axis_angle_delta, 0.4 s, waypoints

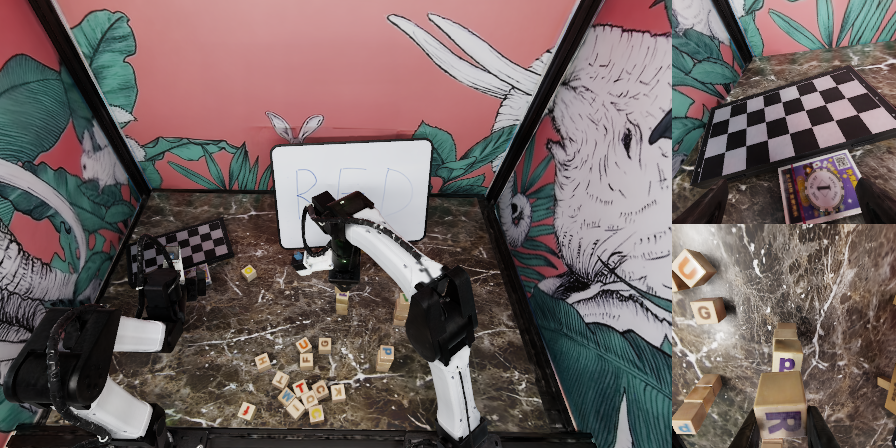R 320 -77 152, -1 -1 -100, 100 -4 -1, 29. L 380 351 85, 87 31 -40, 23 -95 -23, 93. Camera -120 -50 893, 64 -1 -77, 1 -100 2

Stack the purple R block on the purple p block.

right position: 0.2 -0.4 0.2; rotation: 0.01 -0.02 -1.00 1.9; gripper: 0.0
left gripper: 9.3
